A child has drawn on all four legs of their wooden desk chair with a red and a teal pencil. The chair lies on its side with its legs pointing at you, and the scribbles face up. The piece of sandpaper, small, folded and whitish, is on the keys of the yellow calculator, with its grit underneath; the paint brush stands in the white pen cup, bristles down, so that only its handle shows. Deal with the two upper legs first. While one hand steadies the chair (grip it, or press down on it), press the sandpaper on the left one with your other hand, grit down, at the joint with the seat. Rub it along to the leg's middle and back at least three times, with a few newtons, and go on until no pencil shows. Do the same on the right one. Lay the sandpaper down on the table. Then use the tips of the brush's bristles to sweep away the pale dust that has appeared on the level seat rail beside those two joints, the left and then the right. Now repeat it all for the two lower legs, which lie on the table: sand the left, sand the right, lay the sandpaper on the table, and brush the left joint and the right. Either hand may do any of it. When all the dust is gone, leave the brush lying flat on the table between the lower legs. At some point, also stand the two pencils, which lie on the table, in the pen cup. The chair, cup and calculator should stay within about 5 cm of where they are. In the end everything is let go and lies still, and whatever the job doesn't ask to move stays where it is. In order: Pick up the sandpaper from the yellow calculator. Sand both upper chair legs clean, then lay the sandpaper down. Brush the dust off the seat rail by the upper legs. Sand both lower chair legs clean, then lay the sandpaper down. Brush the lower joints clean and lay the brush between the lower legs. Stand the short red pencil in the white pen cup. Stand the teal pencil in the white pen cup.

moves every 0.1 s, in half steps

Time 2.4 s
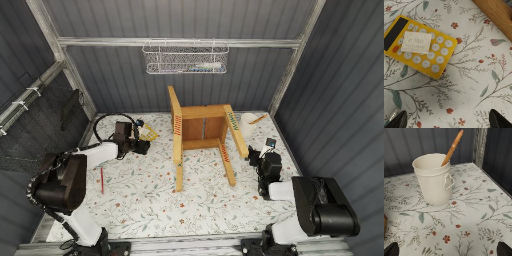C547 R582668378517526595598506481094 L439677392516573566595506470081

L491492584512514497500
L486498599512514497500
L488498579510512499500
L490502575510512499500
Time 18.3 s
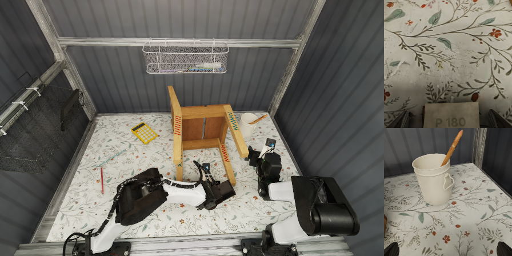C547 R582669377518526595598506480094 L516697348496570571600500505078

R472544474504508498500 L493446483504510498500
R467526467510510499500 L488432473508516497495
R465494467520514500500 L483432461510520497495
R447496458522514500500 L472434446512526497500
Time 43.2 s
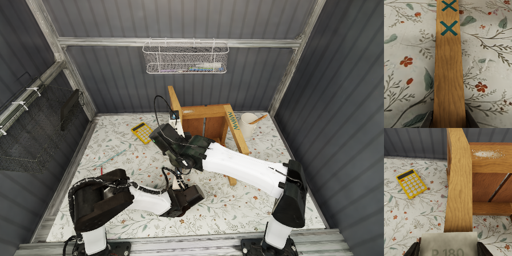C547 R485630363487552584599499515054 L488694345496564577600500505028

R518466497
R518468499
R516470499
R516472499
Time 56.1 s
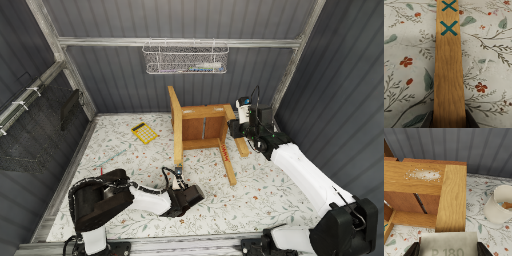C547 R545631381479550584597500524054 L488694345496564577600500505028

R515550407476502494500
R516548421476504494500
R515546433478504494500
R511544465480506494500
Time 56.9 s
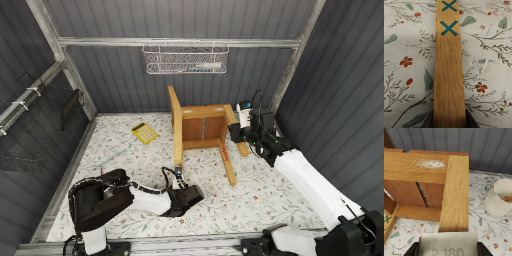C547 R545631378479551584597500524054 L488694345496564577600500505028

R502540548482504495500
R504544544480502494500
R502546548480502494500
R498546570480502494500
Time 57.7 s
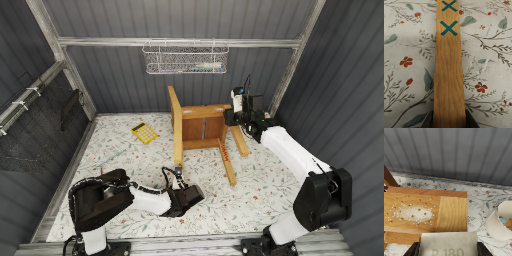C547 R543631399480550584597501523054 L488694345496564577600500505028

R509552463477500492500
R514552425477500492500
R518552397477500492500
R522552379475500492500
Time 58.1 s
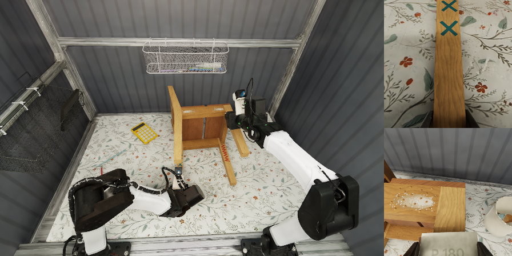C547 R544631393480549585597500523054 L488694345496564577600500505028

R515552407475500492500
R513552409477500492500
R513550407476502494500
R517550387476502494500
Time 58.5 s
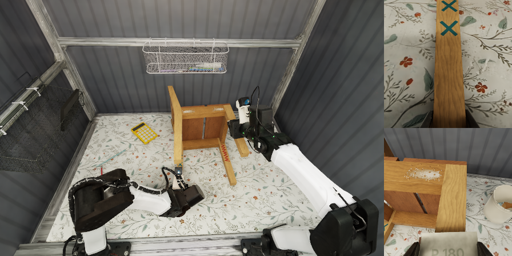C547 R545631381479550584597500524054 L488694345496564577600500505028

R515550409477502492500
R516548423477504492500
R515546433479504492500
R512520455488504497500
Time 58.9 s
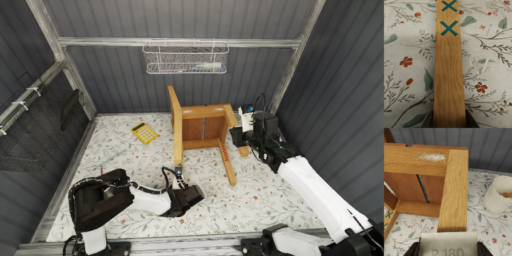C547 R546631372479550584597500525054 L488694345496564577600500505028

R510496475496504500500
R507472489496506500500
R507448493
R507450493
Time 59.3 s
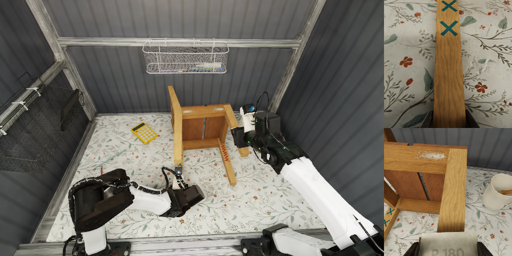C547 R547627371479551583597500524054 L488694345496564577600500505028

R505464492
R505490490
R505498490
R504492494
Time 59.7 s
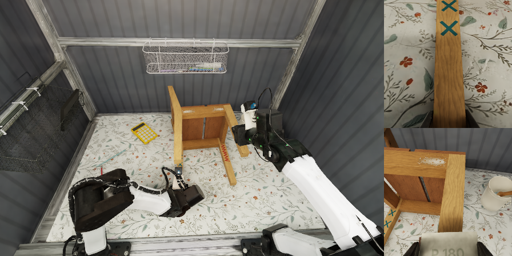C547 R547626371480552583597499524054 L488694345496564577600500505028

R502490494
R502488496
R502488498
R502492498
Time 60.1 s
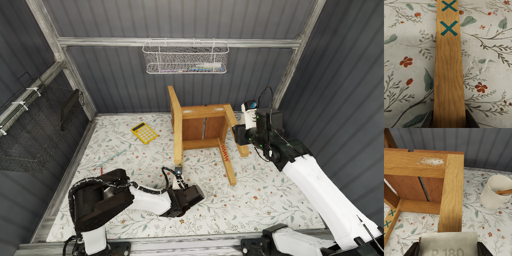C547 R547625370481552583597500523054 L488694345496564577600500505028

R502496498
hold
hold
hold
R528488500504498500500 L498500498500502500531
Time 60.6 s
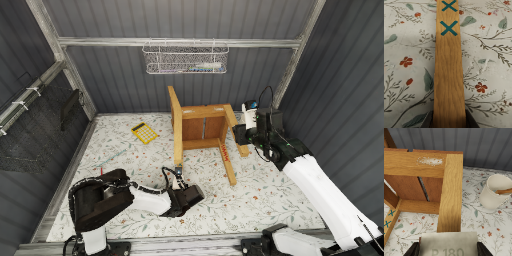C547 R548625370481552583598500522054 L488695345497565576600499505033

R556480502 L498498498500502500531
R554478502 L498490502502500500520
R554490498506494498500 L496484504
R550504496506488498500 L496484504
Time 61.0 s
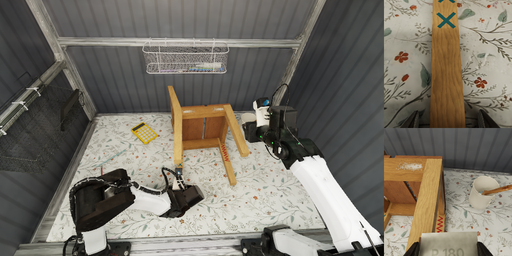C547 R558622371485551585598500518054 L488696344498566575600499504058

R571516496506490498500 L496484504
R546520498504488498500 L496484504
R524542498504484500500 L495474490506500502500
R514558499504480500500 L498466474506504502500
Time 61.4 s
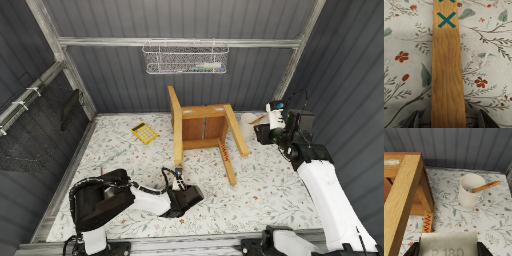C547 R568624371485550586599500517054 L488696344498566575600499504058

R526578498504484500500 L497458462508506501500
R522554502506486498500 L501456468510504499500
R508550503508486499500 L505438468516506495500
R504552502510486497500 L503424464520508496500
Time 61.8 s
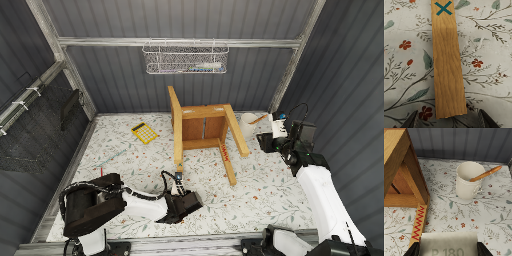C547 R574636370483551584598502519054 L488695338500568574600501499058

R508576501508486497500 L502410454524510496500
R508562501506490498500 L500416470524506496500
R504558502508488499500 L494414479526504496500
R500560506510488499500 L485410483526506498500
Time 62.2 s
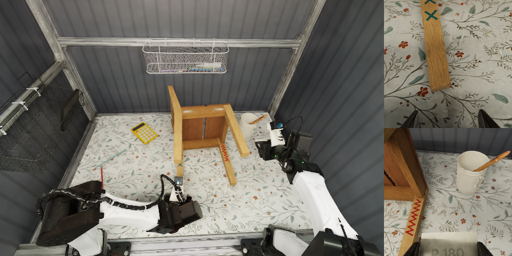C547 R576647369481551584598501522054 L489686329509564576599499489058

R502584502506488498500 L482398476526510498500
R500572500504490498500 L489408483524508498500
R498566502506490498500 L487406491524508500500
R496564504508490497500 L480408496522510504500
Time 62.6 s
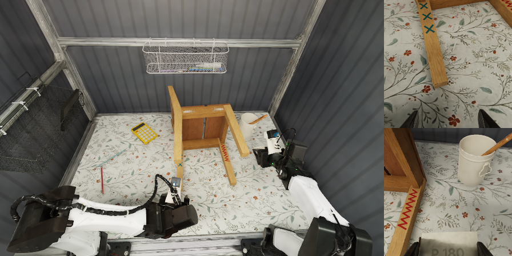C547 R576659369479551583597501523054 L489676325516561578598497482058

R496584502506492498500 L478392494522514502500
R496568500504492498500 L482404499520512500500
R496564500508492499500 L484408503516512501500
R498560502510492497500 L483408507514514505500
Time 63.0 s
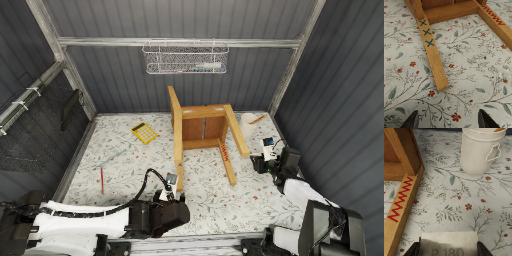C547 R576672369478552582597502525054 L486665324522558578597498474058

R494580500508492499500 L485394507510518503500
R494564498506492498500 L493400509510514497500
R494556500510492497500 L491398515506516498500
R494554502514490497500 L487402517504518502500
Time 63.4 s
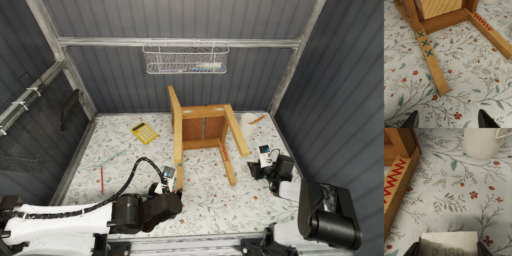C547 R576685368477553581597502526054 L484655324528559576594499466058

R492572497510490497500 L482390521502520502500
R492562495508492499500 L484382521500522500500
R494530500512492497500 L484392519500522502500
R496504506516494495500 L487410515500520504500
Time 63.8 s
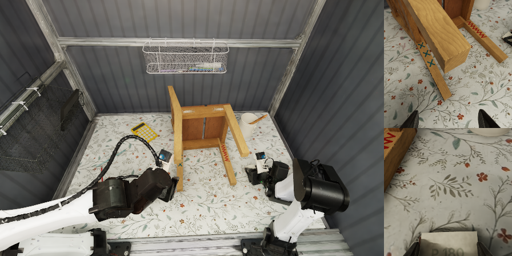C547 R576695368477554581596502527054 L482641329534562571591498458058

R494504502514494497500 L487426509500520504500
R493512493508494499500 L489438507502516502500
R493512487504494500500 L491442507504512500500
R493508485502494500500 L495444508504510498500
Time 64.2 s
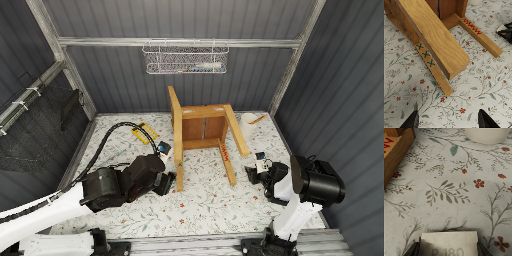C547 R576696370477550583596499527054 L481636330537566565587499451058

R491506485500494500500 L495444510506508498500
R489510483498494502500 L497446510506506496500
R489510483498494502500 L495448510508504497500
R491510483 L495448512508504497500
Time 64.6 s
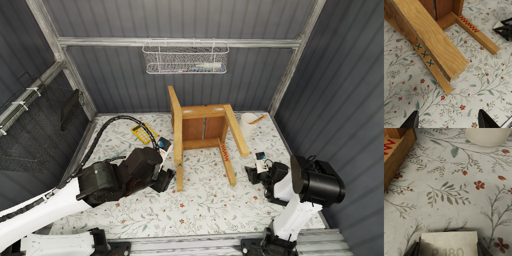C547 R576696369476550583596499528054 L480633330538568562585499448058

R491510485 L495446514508502497500
R495506490 L497450512508502495500
R498504494 L499456508510500495500
L497460508510500495500
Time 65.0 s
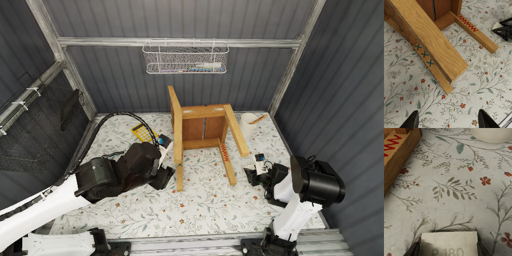C547 R575696368474550583596500530054 L480632331539570560584499447058

L497460508513498493500
L499458510513498493500
L499458510513496491500
L499460510513496493500
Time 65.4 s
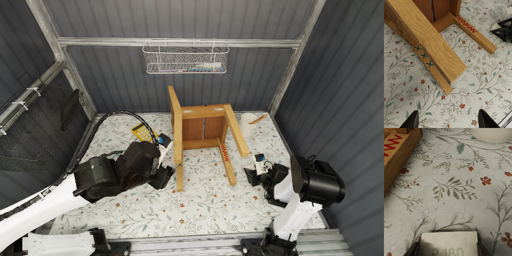C547 R575696368474550583595500530054 L480631331540569560584499446058

L497470510510496495500
L497478508508496495500
L498486504506498496500
L500492502
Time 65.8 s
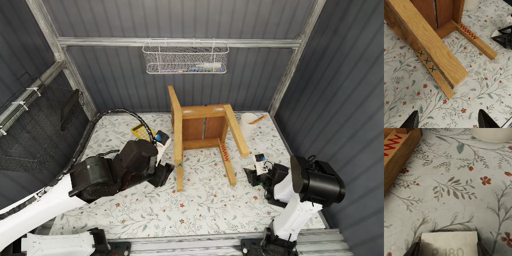C547 R575696368474550583595500530054 L480627332540566564585499447058

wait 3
L500504498
L500504500
L500504500
hold
L502504498
L502504498
L500504498
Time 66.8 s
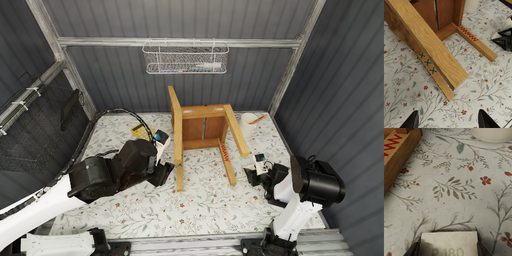C547 R575696368474550583596500530054 L480626332540565565585500447058

R500502500500500500524
R500502500500500500524 L500504498
R500500500500500500514 L500504498
L500504498
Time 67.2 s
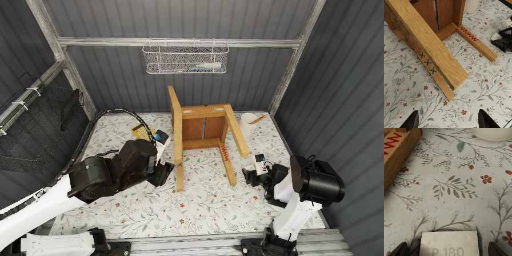C547 R575697368474551582595500530077 L480626332540565565585500447058

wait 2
R505470508500498502500
R509442517500496504500
R523410542501490508500
R529394563499486510500
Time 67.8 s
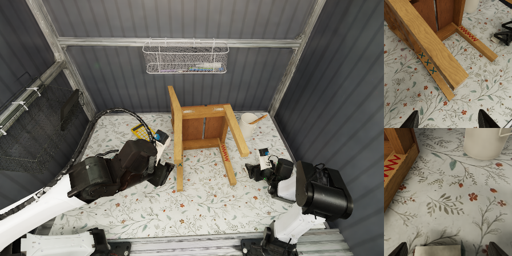C547 R579686373474547584596500530077 L480626332540565565585500447058

R534408571491482513495
R531424567485478517495
R529434565482476521492
R529444567480474522492
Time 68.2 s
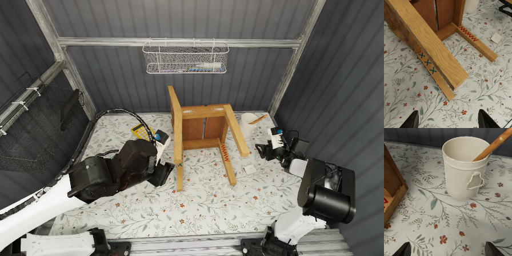C547 R589669388467544583593503536069 L480626332540565565585500447058

R529450568480474522492
R530446571482474523492
R532444571484476523492
R532444573484476523492
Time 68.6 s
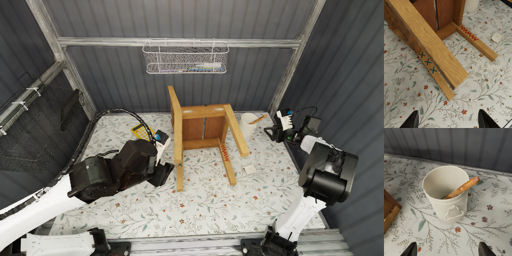C547 R598658404456544578589511544057 L480627332540565565585500447058

R518466548484480521492
R502488522485482517492
R488504497485486515495
R488504499489488513500
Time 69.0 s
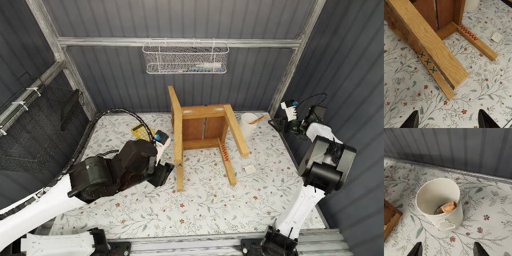C547 R602654411450545574586518548049 L480627332540565565585500447058

R494498504493490509500
R497492508495492508500
R499490510497492508500
R497492508497492508500
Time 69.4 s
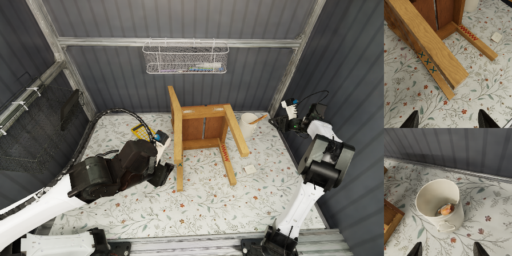C547 R602654412447546572584521549049 L480627332540565564585500447058

R496494504498494506500
R494498498498494506500
R492496497498496506500
R492494497500496504500
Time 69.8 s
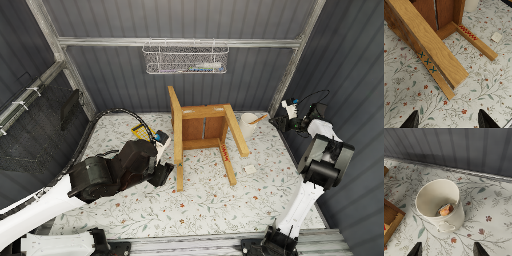C547 R602654413446546571584522550049 L480627332540565564585500447058

R494494500500496504500
R494494500
R496496500
hold
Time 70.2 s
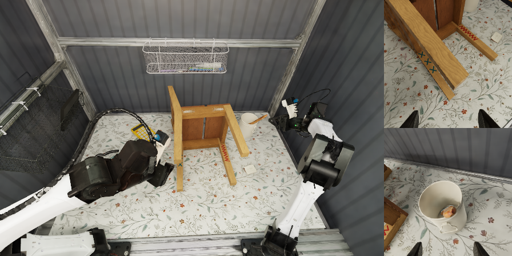C547 R602653412444545570583524551049 L480627332540565564585500447058

hold
hold
hold
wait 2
R491510517500498500500
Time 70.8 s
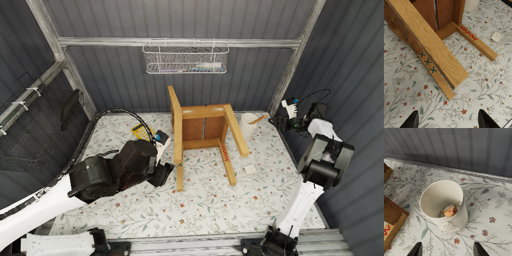C547 R602654412444545570583524551049 L480627332540565564585500447058

R479520532500498502500
R472528544
R460530547
R460522549
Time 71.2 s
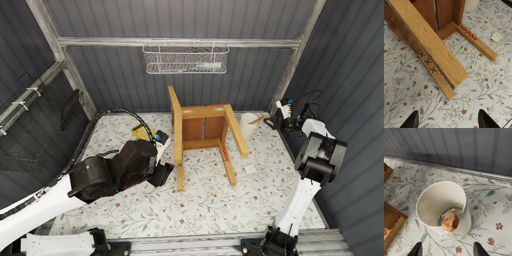C547 R597659417441545567581526553049 L480627332540565564585500447058

R470514550
R487506537504506498491
R500500524504506498491
R507498515502506498495
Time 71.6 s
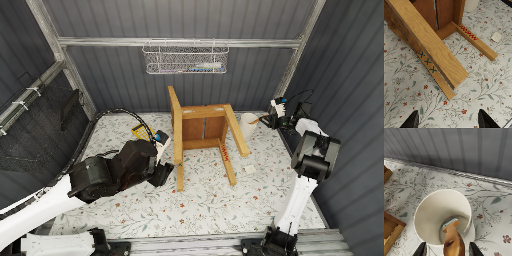C547 R593660421441543568580526554041 L480627332540565564585500447058

R505500510500506496500
R505500508500506496500
R505502508500506496500
R504500506500504498460
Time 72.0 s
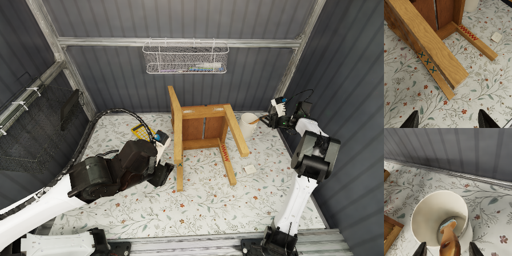C547 R594660422442544569581525553029 L480627332540565564585500447058

R502502504500504498460
R498502502500502500481
R498502502500500498482
R498502500500500500482
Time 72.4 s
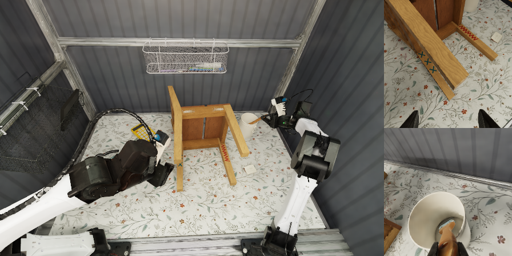C547 R595660423443544570582525551018 L480627332540565564585500447058

R500474496
R502446494
R505408490
R507372489
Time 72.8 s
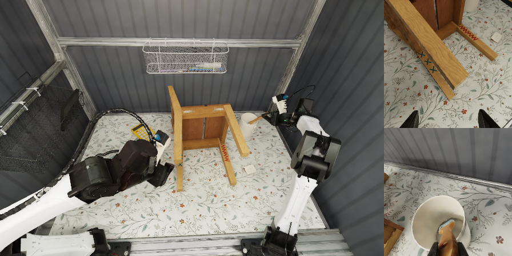C547 R595654424444544570582525551018 L480627332540565564585500447058

R509354483
R508352475
R504376470
R507406468494498504490
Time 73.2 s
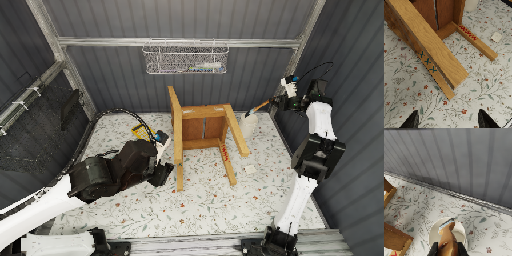C547 R596629424445542572583519552018 L480627332540565564585500447058

R504464474488496505490
R502506478485496509490
R500526480485496509490
R499518484489498507490
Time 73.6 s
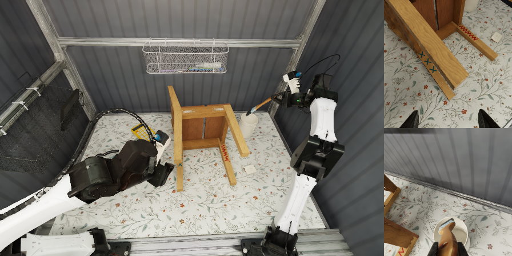C547 R596626422445544571583522551018 L480627332540565564585500447058

R501506488496498506490
R503504490
R503502490
R501498492
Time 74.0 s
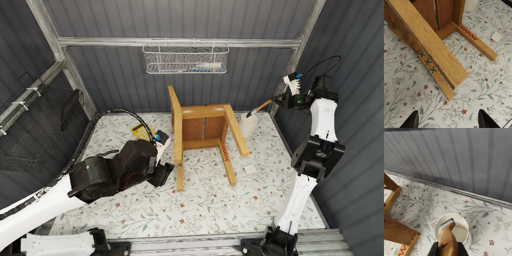C547 R597628421444545570583525550018 L480627332540565564585500447058

R496492496
R494492498
R494492498
R496492500
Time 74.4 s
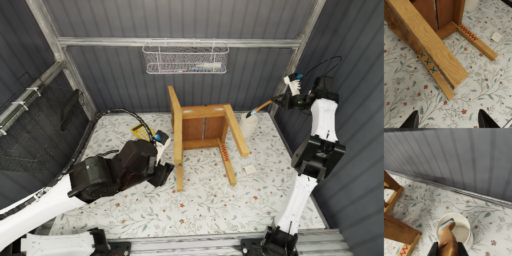C547 R597628421443544569582526551018 L480627332540565564585500447058

R498492500
R498492500
R500492500
R500492500
R492462497504506500490
R482432497508510503490
R459396489516522505490
R435366483521530508490
